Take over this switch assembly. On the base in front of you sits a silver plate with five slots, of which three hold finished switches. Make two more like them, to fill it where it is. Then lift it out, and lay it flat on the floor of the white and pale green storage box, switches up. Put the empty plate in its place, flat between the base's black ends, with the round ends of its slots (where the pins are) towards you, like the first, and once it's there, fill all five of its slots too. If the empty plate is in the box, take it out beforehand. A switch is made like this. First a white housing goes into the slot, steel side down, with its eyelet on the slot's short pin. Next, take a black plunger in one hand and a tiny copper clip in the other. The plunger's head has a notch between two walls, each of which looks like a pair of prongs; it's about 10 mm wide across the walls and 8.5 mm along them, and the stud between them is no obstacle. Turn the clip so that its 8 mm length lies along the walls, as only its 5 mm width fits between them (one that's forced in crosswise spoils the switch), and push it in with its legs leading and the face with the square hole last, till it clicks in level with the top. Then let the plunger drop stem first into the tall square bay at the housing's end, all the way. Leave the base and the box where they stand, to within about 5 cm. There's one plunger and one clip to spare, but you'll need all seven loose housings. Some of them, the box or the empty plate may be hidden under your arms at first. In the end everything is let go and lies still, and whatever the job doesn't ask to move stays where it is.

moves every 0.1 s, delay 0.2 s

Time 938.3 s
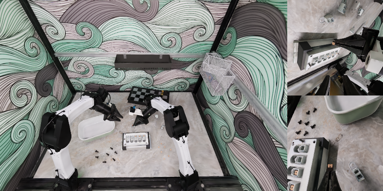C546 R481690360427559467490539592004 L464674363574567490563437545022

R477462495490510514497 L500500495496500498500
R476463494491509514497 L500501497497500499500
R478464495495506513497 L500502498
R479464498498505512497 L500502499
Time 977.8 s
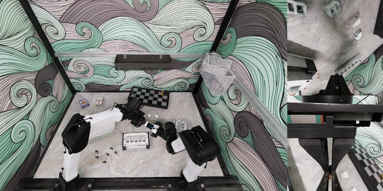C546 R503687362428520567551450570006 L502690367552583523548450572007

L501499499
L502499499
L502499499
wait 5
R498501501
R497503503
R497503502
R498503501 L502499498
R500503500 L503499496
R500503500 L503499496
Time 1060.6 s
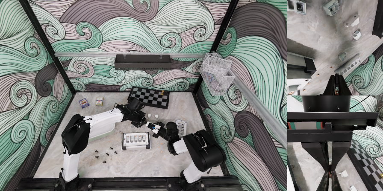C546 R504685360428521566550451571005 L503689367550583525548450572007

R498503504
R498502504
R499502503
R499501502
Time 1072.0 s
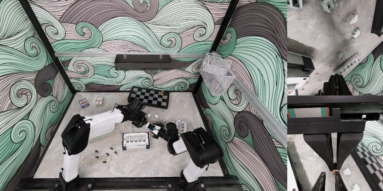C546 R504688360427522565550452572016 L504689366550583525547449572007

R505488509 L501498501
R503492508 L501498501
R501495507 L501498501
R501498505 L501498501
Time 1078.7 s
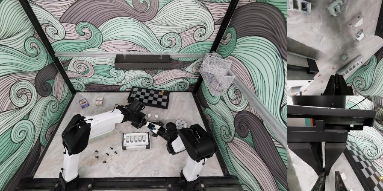C546 R504686363427515567552448568016 L503691366549584525548451573007

R498512496495499498500 L502496501
R498512496495499498500 L502496501
R498512496495499498500 L502496501
R498512496495499498500 L502496501
R498512496495499498500 L502496501
R498512496495499498500 L502496501
R498512496495499498500 L502496501
R498512496495499498500 L502496501
R498514495495499499500 L502496501
R497515494495500499500 L502496501
R497517492495499498500 L502496501
R497519491494499498500 L502497500
R497521490494499498500 L502497500
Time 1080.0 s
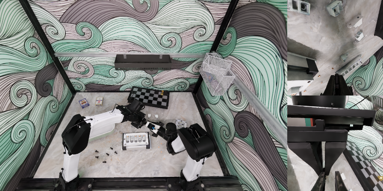C546 R504686363428514568552447567016 L503691366549584525548450573007

R496523489493498498500 L502497500
R495523490493498498500 L502497500
R495523490492498498500 L502497500
R494524491491498498500 L502497500
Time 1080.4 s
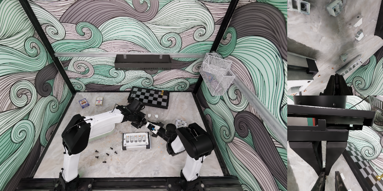C546 R504686363429512569553446565016 L503691366549584525548450573007

R494524492490497497500 L502497500
R494524492490497497500 L502497500
R494524491490497497500 L502497500
R494524491490497497500 L502497500
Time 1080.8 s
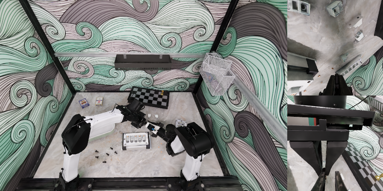C546 R504686363429511570554445564016 L502691366549584525547450573007

R494524491490497497500 L502498500
R494524491490497497500 L502498500
R494524491490497497500 L502498500
R494524491490496497500 L502498500
R494524491490496497500 L502498500
R494524491490496497500 L502498500
R494524491490496497500 L502498500
R494524491490496497500 L502498500
R494524491490496497500 L502498500
R494524491490496497500 L502498500
R500500500500500500500 L501498500
L501498500
L501498499
R498504498 L500501498
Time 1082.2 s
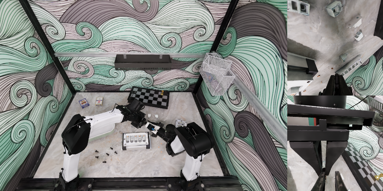C546 R504685363430510571555445563016 L503690367549583526547450572007

R497505497498498499500 L499502497
R497505497498498499500 L499502497
R498505494498498499500 L499503497
R500504491497497499500 L499502497
R500504490497497499500 L499503497
R500504489497497499500 L498503498
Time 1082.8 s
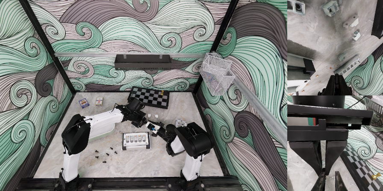C546 R505685363431510572556444562016 L504689367550582526547449572007

R500503489498497500500 L496503500
R500503489498497500500 L495503501
R499503491498497500500 L494503502
R498503493498497500500 L493503504500498503494
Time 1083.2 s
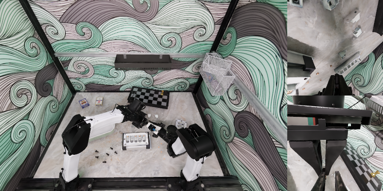C546 R506684362432510572556445561016 L505689365552582524548449571007

R497504494498497500500 L492503505500497503494
R497504494498497500500 L492503505500497503494
R497503494498497500500 L492503505500498503494
R497503494498496500500 L493503505500498503494
R497504494498496500500 L493503504500498503494
R497504494498497500500 L493504504501498503494
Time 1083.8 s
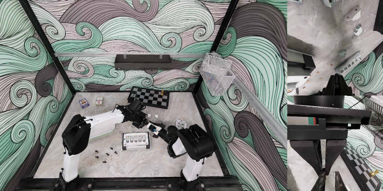C546 R506684362432510572556444561016 L505689365552582524548449572007

R497504494498497500500 L494503505501498502494
R498503495 L495503505501498502494
R497486502506498502500 L493509501499498503494
R495467509514499504500 L487529494495498508494
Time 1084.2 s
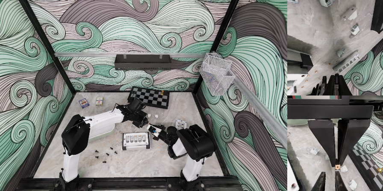C546 R507694357431524568552452570016 L507682367556578528545443569007

R496464511515500505500 L485539491492499511494
R497465510515500505500 L486538491492499510494
R498468508514500504500 L489532494494499509494
R498473506512500504500 L492526496495499507494
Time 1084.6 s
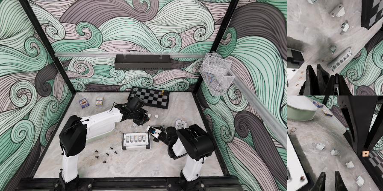C546 R506693358430522568552451570016 L506682366556578528545444569007

R498479504509500503500 L495516498497499504494
R499486503506500502500 L498506499
R500493501503501501500
R500497501 L501497502
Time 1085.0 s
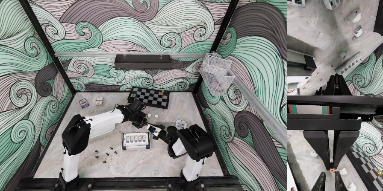C546 R506687360429514569554447565016 L504690365550583524548450572007

L501497501
R501502500 L501497501
R501503500 L501497501
R501503500 L501497501
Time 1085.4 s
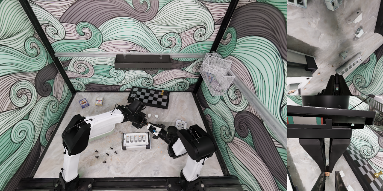C546 R506685360429512570554446564016 L504690365550583524548450572007

R501503500 L501497501
R500502500 L501497501
R500502499 L501497501
R500502499 L501498501
R500502499 L501498501
R500502499 L500498501
R500502499
R500502499
R500502499
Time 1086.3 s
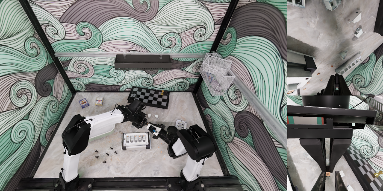C546 R506686360430512570554446564016 L504689365551583524548449572007

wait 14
R500501501495498498500
R500503501490497497500
R500502502491497497500
R499505502493497498500
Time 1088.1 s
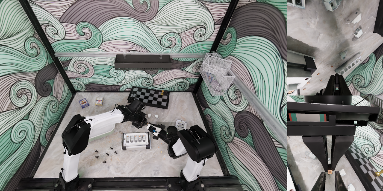C546 R505685359429516569553448567016 L504689365551583525548449572007

R500510501494498498500
R501508501496498499500
R501503503
R500500503
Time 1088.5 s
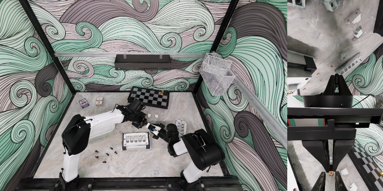C546 R505687359429521567552451570016 L504689365551583525548449572007

R500500503
R499501502
hold
hold
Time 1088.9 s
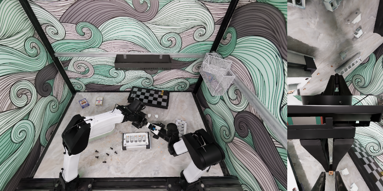C546 R505687359428521566551451571016 L504689365551583525548449572007

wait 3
R500498501
R500498502
R499499503
R498500503
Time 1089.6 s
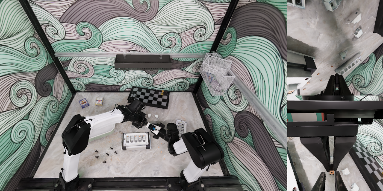C546 R505687360428521566550451571016 L504689365551583525548449572007

R498502504
R497501504
R497500503
R498498501
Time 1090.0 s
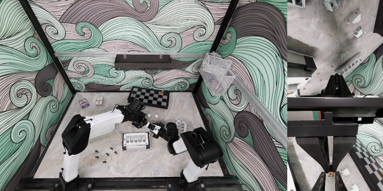C546 R505688361428522566550451571016 L504689366550583525548449572007

R499498500
R499498500
R499498500
R500498501
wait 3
R500498500
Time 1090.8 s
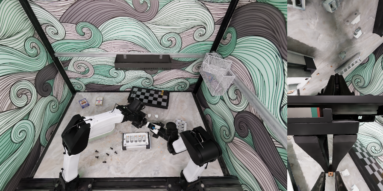C546 R505687361428521566551451571016 L504689366550583525548449572007

R499498500
R498499501
R498499501
R497499500
R497499500
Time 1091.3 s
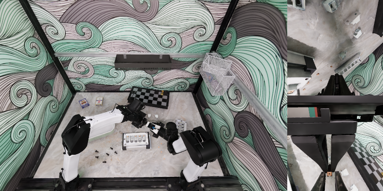C546 R505687362428521566551451571016 L504689366550583525548449572007

R497499500
R497499500
R497499500
R498499500
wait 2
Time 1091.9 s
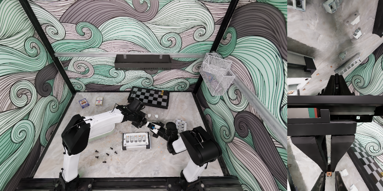C546 R505687362429521567551450570016 L503689366550583525547449572007

hold
R498501499
R498502498
R497502499
R497502500
R497502500
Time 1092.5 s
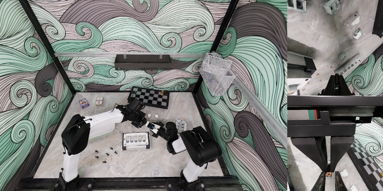C546 R504687362429521567551451570016 L503689366550583525547449572007

R498502500
R498502499 L502500499
R498502499 L502500499
R499502499 L502500499
R499502499 L502500499
L503499499
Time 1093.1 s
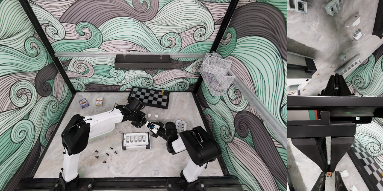C546 R504687362429521567551451570016 L503689366550583525547450572007

L503499499
L503499499
L503499499
L502499499
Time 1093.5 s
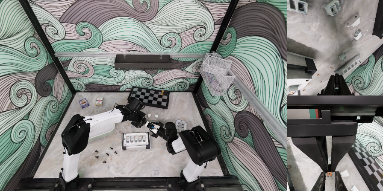C546 R504687362429521567551451570016 L503689366549583526547450572007

L503499499
L503499499
R500500500 L501500499
L500500500
R500500500502498503500
R500501500504496505500
R500501499506494508500
R501497499508493510500
R500493498507494508500 L502500498
R501492498505496505500 L502499498
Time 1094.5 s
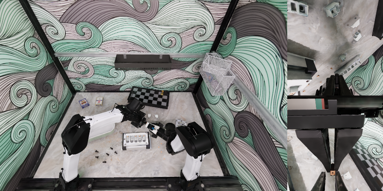C546 R503690362425514564551451571016 L502690367549583526547450573007

R501492499503498503500 L502499499
R502493499502499502500
R501494499502499501500
R501494498502499501500
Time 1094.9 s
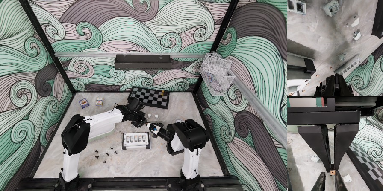C546 R503689362423511563552452571016 L503689367550583526547449572007

R501494499
R500494499
R500495499 L499501499
R500495499 L499501499
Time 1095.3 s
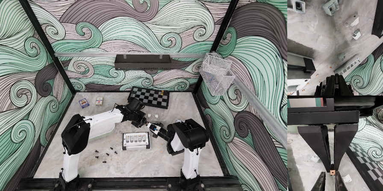C546 R504689362423510563552452571016 L503689367551582526547449572007

R500495499 L499501499
R500496500 L499501499
R500497500 L498502499
R500497501 L498502500
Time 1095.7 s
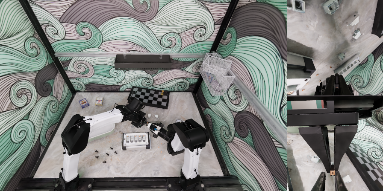C546 R504689362422510562551452571016 L503689367551582525547449572007

R500498501 L498502500
L499502500
L499502500
L499502500
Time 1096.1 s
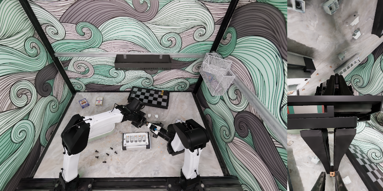C546 R504688362422509562551452571016 L503689367551582525547449572007

L499502500
R501500502 L499502500
R502499502 L499502500
R502499502
R502499502
R502501502
R502502502
R502502502
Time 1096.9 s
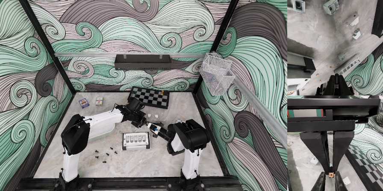C546 R503687362422508562551451571016 L503689367551582525547449572007

R502502502
R501502502
R501502502
R501501502
R501501502
R500501501
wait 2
R501501502
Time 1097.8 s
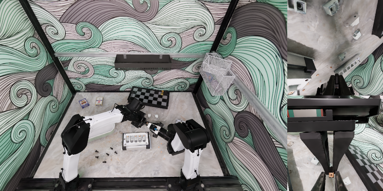C546 R503687362422509562551452571016 L503689367550583526547449572007

R502501502
R502501502500500500483
R502501501500500500483
R502500502501500500488
R501500501500500500494
R501500501500501500494
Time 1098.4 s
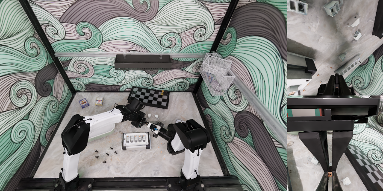C546 R503687362421509561550451571006 L503689367550583526547449572007

R501500501500501500494
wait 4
L500500500
hold
L500501500500501500516
L500501500500501500516
L500501500500500500512
R501502499 L496502503
R501502499 L494502505501498502500
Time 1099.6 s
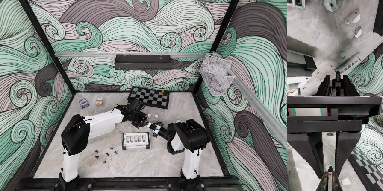C546 R503687362421508561550451571006 L504689365552582524548449572022

R501502499 L494503505501498502500
R501502499 L487498499499498503500
R501501499 L480493493497499504500
L467494485497503508500
L455495478497507511500
R503502501 L453496475497508513500
R510509504496505498494 L446499471496510515500
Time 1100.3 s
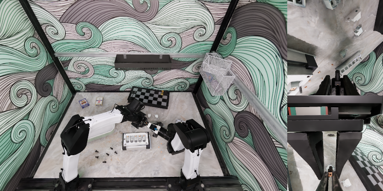C546 R502687361419508558548451573006 L502688364552582523551449569022

R515515505493508497494 L443504468495512517500
R510520497490504497494 L446500474499513514500
R502514491487504497494 L449494479502514512500
R497505490485505497494 L450491480503514511500
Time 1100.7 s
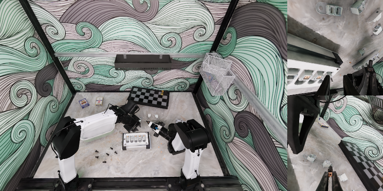C546 R507690364427513567555453569006 L487691352540591511567463564022

R494498490485505498494 L452491481503514511500
R491502488482506497494 L451494481503514512500
R490514486478508496494 L450495480504515512500
R490518486477509496494 L450496481504515512500
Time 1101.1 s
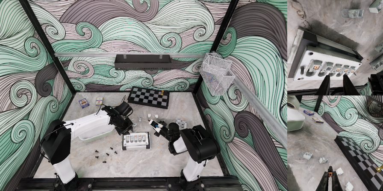C546 R508684363434518573562457566006 L475690345533594505579470553022

R491517487478510496494 L449496481504515513500
R492514489479511496494 L449496482504515513500
R491511489480511496494 L450497482504514513500
R490509488481510496494 L449498482504514514500
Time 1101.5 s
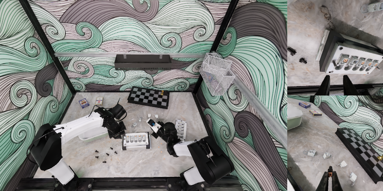C546 R507684361443531576567464564006 L465690339525597502588476541022

R489509487482510496494 L448499481504515514500
R489509486483510497494 L449499482504515514500
R487508484483510498494 L448500482505515514500
R486506484482510498494 L448501482505516514500
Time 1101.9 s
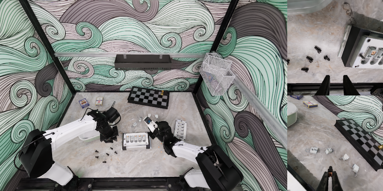C546 R504684359454542578574470560007 L452690331515599500595486527022

R486504485484508499494 L454501484505514512500
R485504484483510499494 L456504484504514511500
R484506481481511499494 L458508482503515511500
R478505480480512501494 L467506487502511509500
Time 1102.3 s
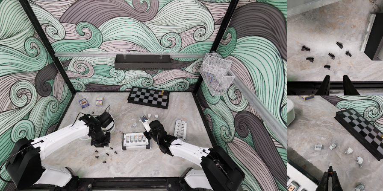C546 R500683356465554577581477554007 L440692324506600500599494510022

R476506481479513502494 L478501494502506507500
R476510482478514502494 L487497502503502504500
R477510482477515502494 L489497502503500504500
R478511482478516502494 L489497502502499504500
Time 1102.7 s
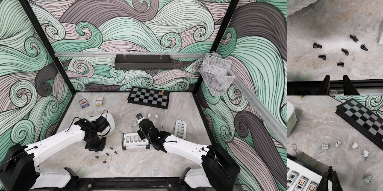C546 R493680353472563573588486546007 L436694321502600500600498502022

R479512481478516502494 L489497502502499503500
R482516478477516500494 L491497501502499503500
R485519477475516499494 L494498500
R492518479480511498494 L497499499
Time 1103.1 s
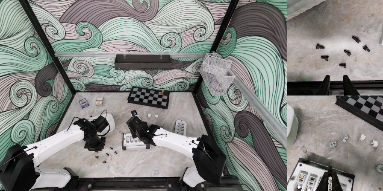C546 R485680352481574565595496532007 L434693321500600501600500502022

R494519477481510497494
R494519476481509497494
R489517477481508498494
R491515479484505498494
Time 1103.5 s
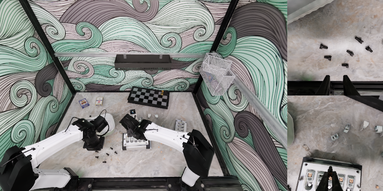C546 R483682350490582556598499518007 L433693321498600502600502502022

R494516478485504498494
R494516478484503498494
R491517479484504499494
R490517479483504499494
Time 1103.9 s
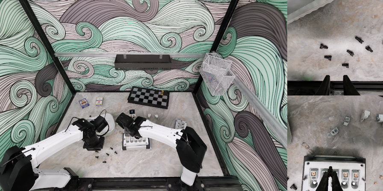C546 R482684349495587550600500509007 L433693321498600502600502502022

R492516479485503499494
R495514480487501498494
R496511481490499498494
R496509483491497499494
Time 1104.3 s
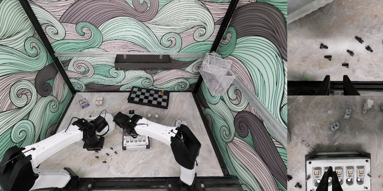C546 R481687348498590543600501502007 L433693321498600502600502502022

R495509484492497499494
R495508485492497499494
R495507487494497499494
R496505491496498499494
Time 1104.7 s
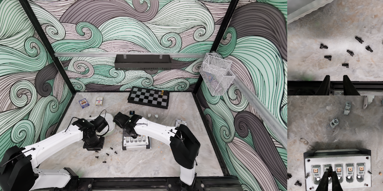C546 R480688346499592540600500503007 L433693321498600502600502502022

R499502495
hold
hold
hold
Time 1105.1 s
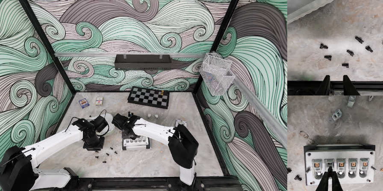C546 R480689343499593536600500505007 L433693321498600502600502502022

hold
R499501502496500501494
R499502503491499501494
R499502503492499501494
R503503502494499500494
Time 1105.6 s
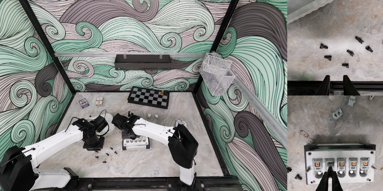C546 R478689344497594533600502505007 L433693321498600502600502502022

R505503499496499499494
R504502499
R503501501
R503501502
